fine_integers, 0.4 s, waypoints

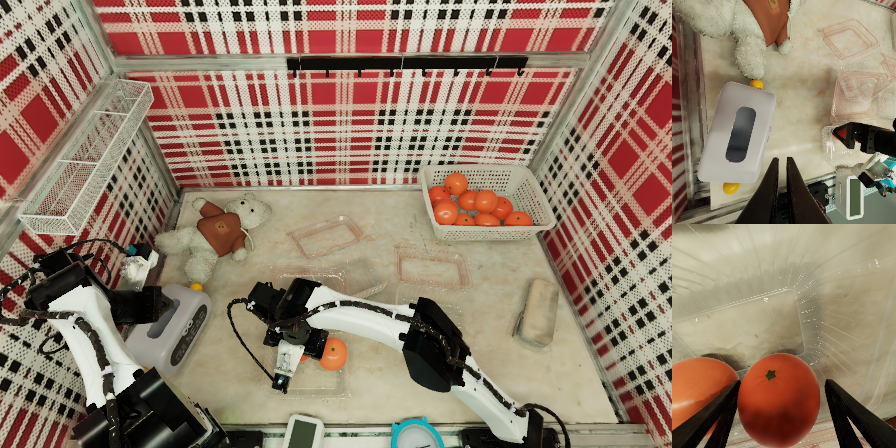R 203 147 48, 5 9 -99, 25 96 10, 87. L 229 402 210, 45 -28 -85, -7 -96 27, 10. Camera -120 55 890, 64 0 -77, -1 -100 0
20302,14673,4770,3966,30775,1532,8676,22879,40184,21002,27733,-77,6764,1024

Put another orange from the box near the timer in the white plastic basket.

20342,14764,4200,4092,30697,1784,8764,22868,40210,21001,27737,-86,6766,996
